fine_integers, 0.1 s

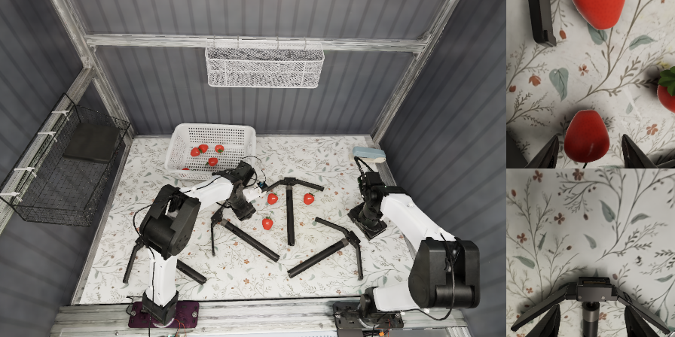R 253 -330 85, 7 -15 -99, -88 -48 1, 58. L 345 74 31, 13 -23 -96, -84 -54 2, 58. Camera -122 60 912, 60 -2 -80, 0 -100 2
25322,-32983,8487,26186,-15428,2046,5757,34466,7378,3076,26211,-14180,3352,5792

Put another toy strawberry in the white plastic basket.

25325,-32979,8494,26195,-15434,2075,5798,34759,7285,2120,26294,-14210,3303,5866
